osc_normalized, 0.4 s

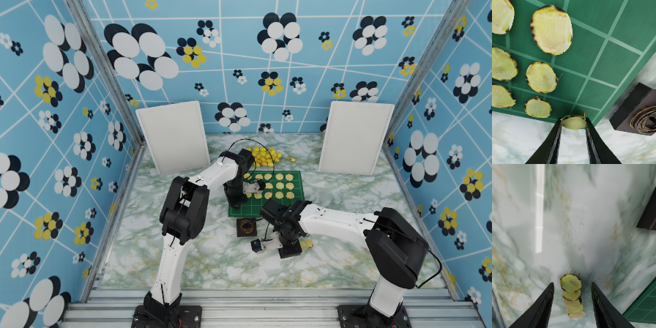R 203 -57 27, 1 4 -100, 98 20 2, 51. L 378 109 25, -3 1 -100, -94 -33 2, 32. Camera -114 62 882, 62 1 -78, 0 -100 -1

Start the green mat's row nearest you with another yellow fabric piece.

[-0.002, -0.002, -0.002, -0.012, 0.004, -0.002, -0.11, 0.000, 0.001, 0.003, 0.000, 0.000, 0.000, 0.54]
